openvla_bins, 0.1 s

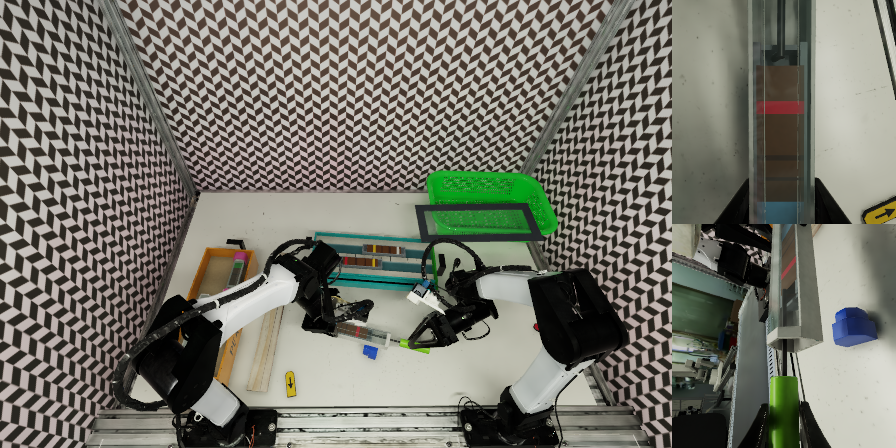R 179 274 785, -88 48 2, 11 16 98, 18. L -2 244 812, 39 66 64, -25 75 -61, 37. Camera 883, 1 -63 -77

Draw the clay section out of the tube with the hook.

128 128 128 128 128 128 5 128 128 128 128 128 128 68
